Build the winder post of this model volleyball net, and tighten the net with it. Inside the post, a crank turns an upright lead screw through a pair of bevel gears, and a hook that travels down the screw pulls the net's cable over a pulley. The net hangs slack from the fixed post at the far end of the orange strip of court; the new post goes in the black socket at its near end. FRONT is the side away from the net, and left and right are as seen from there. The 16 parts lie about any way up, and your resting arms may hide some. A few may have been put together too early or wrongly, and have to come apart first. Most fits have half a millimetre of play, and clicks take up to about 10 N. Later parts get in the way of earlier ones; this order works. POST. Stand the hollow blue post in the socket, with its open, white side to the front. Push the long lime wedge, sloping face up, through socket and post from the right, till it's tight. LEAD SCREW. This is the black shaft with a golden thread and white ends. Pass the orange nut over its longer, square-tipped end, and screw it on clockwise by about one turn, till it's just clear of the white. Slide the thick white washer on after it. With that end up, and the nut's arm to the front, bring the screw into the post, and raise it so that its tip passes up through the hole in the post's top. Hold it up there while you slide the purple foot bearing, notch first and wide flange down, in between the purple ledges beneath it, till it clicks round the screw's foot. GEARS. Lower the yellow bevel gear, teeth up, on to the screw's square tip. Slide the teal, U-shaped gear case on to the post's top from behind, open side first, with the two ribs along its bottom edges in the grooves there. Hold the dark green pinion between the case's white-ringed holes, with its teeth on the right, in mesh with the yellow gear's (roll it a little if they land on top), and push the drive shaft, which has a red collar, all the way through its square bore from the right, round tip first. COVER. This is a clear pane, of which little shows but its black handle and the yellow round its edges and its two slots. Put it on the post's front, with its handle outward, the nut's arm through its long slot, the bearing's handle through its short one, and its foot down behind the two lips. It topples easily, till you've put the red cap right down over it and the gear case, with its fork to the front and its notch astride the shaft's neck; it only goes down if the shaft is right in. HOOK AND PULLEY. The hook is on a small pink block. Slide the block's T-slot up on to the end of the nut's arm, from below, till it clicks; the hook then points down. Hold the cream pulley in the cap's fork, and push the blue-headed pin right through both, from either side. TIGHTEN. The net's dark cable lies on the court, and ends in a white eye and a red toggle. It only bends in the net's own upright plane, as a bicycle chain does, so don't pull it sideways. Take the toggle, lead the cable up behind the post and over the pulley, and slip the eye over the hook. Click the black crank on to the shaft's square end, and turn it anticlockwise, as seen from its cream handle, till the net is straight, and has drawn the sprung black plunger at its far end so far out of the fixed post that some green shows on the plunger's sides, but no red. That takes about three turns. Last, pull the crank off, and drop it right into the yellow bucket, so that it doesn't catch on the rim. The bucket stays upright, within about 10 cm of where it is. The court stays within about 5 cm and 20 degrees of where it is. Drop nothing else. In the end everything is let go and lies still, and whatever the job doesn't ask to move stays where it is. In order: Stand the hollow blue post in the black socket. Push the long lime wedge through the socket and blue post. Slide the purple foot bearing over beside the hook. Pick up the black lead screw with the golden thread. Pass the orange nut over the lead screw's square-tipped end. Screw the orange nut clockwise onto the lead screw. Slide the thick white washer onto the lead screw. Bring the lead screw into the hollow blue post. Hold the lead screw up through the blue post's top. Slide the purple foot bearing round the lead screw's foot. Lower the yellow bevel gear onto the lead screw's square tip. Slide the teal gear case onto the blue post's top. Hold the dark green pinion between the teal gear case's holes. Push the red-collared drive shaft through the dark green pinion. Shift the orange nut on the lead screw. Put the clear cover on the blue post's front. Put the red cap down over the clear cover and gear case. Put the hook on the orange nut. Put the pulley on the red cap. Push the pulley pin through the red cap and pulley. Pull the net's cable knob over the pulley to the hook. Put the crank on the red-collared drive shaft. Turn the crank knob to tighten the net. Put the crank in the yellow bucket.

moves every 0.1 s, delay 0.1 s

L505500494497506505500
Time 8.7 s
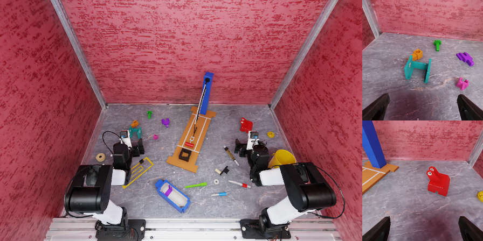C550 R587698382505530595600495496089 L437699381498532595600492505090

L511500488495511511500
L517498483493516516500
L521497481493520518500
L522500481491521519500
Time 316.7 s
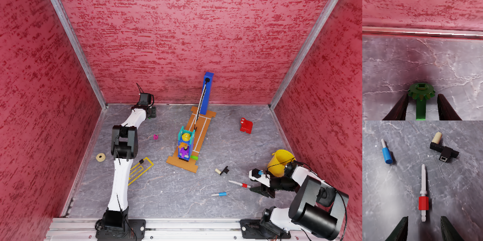C550 R586713327439575523531496595041 L450716445499577563600497504038

L498506495
L498505495
L498505496
L499505496
L500504497
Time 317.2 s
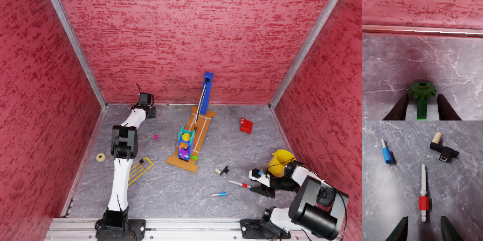C550 R586713327439575523531496595041 L450716444499578562600498504038

L500503498
L500502499
L500502499
hold
L500501500500500500462
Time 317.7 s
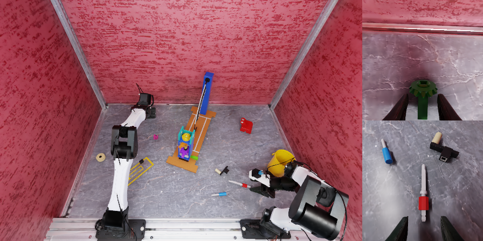C550 R586713327439575523531496595041 L450717444499579562600498504038

L500501500500500500462
L500501500500500500483
L500501500500500500488
L500501500500500500488
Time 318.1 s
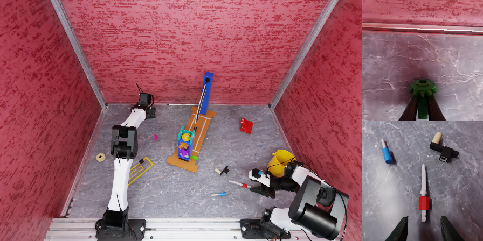C550 R586713327439575523531496595041 L450717444499579562600498504012

L500501500500500500488
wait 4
R497503500506500498485
R494506500513499496485
R491509502518498494492
R492507508521498493500
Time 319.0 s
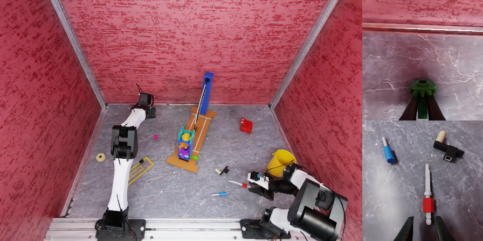C550 R584715325439575526531492595026 L450717444499579562600498504012

R495505512519498494500
R497503514513499496500
R498502515509500497500
R497502514506500498500
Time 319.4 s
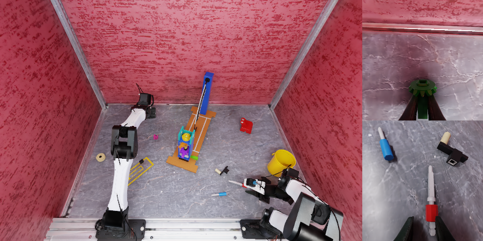C550 R582718326443574536529477593026 L450717444499579562600498504012

R497501511505501499500
R497502510504501500500
R497503509503501500500
R498503506
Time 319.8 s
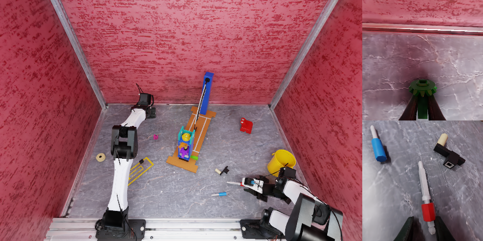C550 R581719328443572539528473592026 L450717444499579562600498504012

R499502504
R500501502
hold
hold
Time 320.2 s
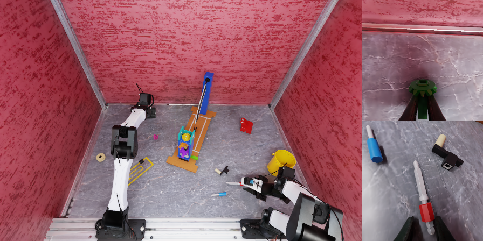C550 R580719329443572540528472592026 L450717444499579562600498504012

hold
hold
R500501501500501499474
R501501501500501499474
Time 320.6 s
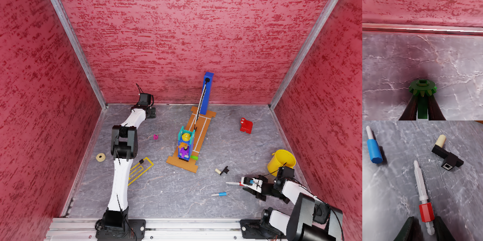C550 R580719330442571540529472592019 L450717444499579562600498504012

R501502498498501498489
R502502498
hold
hold
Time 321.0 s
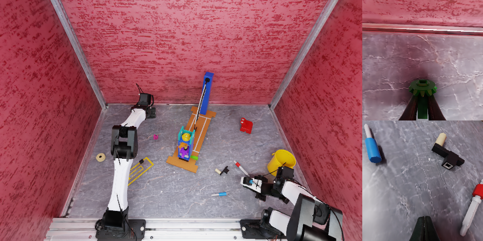C550 R580720329444573540529473592000 L450717444499579562600498504012

R500498501
R499498501
R500498501
hold
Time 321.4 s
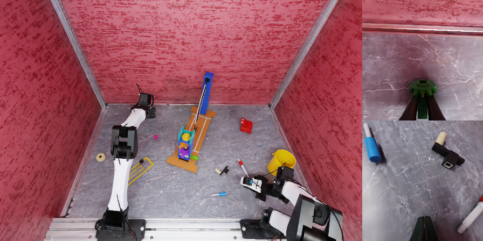C550 R580720329444573539529473592000 L450717444499579562600498504012

hold
R501499502
R501499502
R501499502
R500499502
R500499502
R501499502
R501499502
R500499502
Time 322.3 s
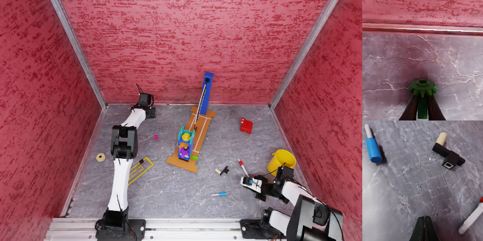C550 R580720329444573539529473592000 L450717444499579562600498504012

hold
R500500501501499500526
R500500501501500500526
R500500501501500500518
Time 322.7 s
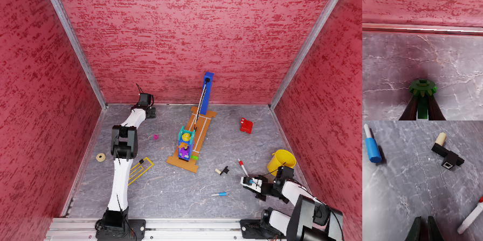C550 R580720329444573539529473592025 L450717444499579562600498504012

hold
hold
hold
R506493495
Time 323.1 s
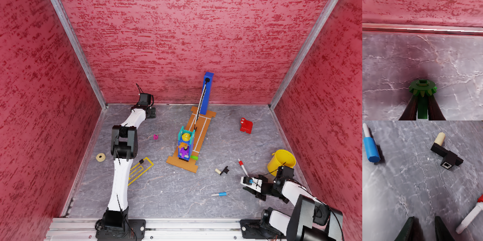C550 R580720330444573540529472592025 L450717444499579562600498504012

R512486491
R516479487
R513476484
R502484483498496503500
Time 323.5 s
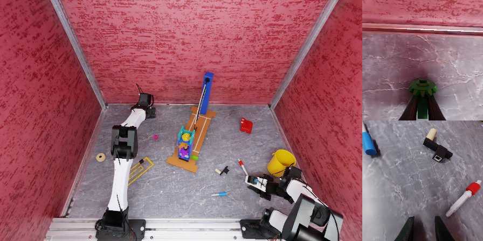C550 R586716330447573543531470590025 L450717444499579562600498504012

R494491484497496504500
R490497487497496504500
R492497491497497503500
R494497493498498503500
